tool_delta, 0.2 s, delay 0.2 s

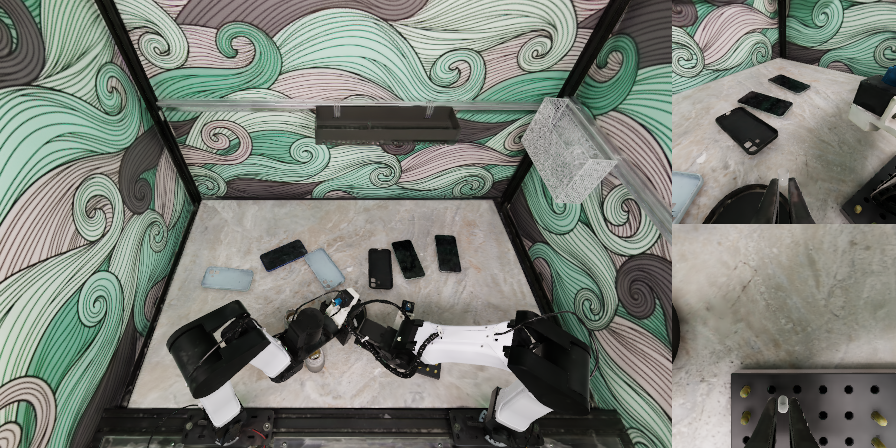R 159 873 321, 12 89 43, 95 2 -30, 10. L 59 792 390, 74 21 63, 64 1 -76, 9. Camera 908, 0 77 64, 100 0 0

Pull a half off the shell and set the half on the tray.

R496504502499498499506 L500500500500500500498
